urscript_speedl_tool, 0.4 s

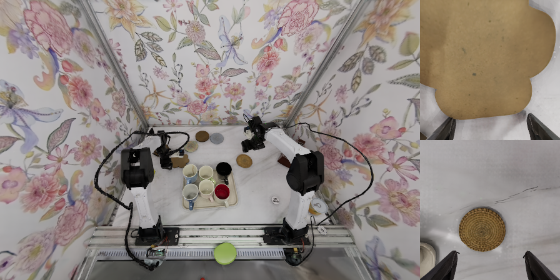R 247 681 497, -6 97 22, 96 0 27, 78. L -265 778 453, 9 100 -2, 28 -4 -96, 77. Camera 793, 0 77 64, 100 0 0

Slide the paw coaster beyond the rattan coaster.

speedl(in_tool([0.000, 0.000, 0.000, 0.00, 0.00, 0.00]), a=5) # right
rq_move(45) # right
speedl(in_tool([0.081, 0.029, -0.001, 0.02, 0.53, 0.02]), a=5) # left
rq_move(47) # left
